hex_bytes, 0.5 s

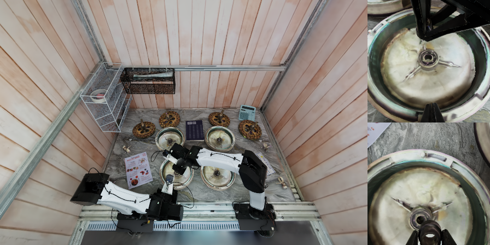R -50 824 353, -35 92 18, 46 0 89, 23. L -77 840 250, 22 59 78, 96 -1 -26, 0. Camera 907, -1 77 64, 100 2 0

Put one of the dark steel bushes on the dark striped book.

88CB2A74B7767FC965FFB8028007FE800800800FFF
